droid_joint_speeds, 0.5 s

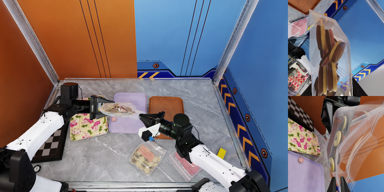R joints 29 66 31 31 -31 -67, 275 -52 259, 50 87 -3, 37 -18 91, 7. L joints -10 84 64 -15 73 -100, 312 85 278, 8 -98 -17, 70 -7 71, 46. Camera -128 -62 881, 64 0 -77, 0 -100 -1

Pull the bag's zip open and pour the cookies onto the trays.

[0.02, 0.03, -0.03, 0.10, 0.04, 0.02, 1.00, 0.02, 0.02, 0.02, -0.03, 0.01, 0.03, 0.99]
